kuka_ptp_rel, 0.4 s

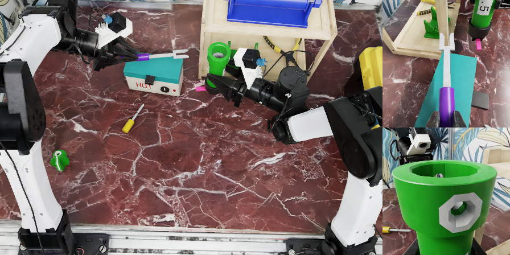R joints 20 114 44 71 -42 1, 400 -35 149, 47 88 0, 88 -47 0, 40. L joints 2 122 98 -52 59 77, 449 172 136, 12 -85 -51, -99 -12 -3, 16. Camera -49 19 822, 41 0 -91, 2 -100 1

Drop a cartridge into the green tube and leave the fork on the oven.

R: GRIP(0.0)
L: PTP_REL {A1 -0.25, A2 0.69, A3 -1.07, A4 1.47, A5 -0.01, A6 -0.09}
L: GRIP(0.0)
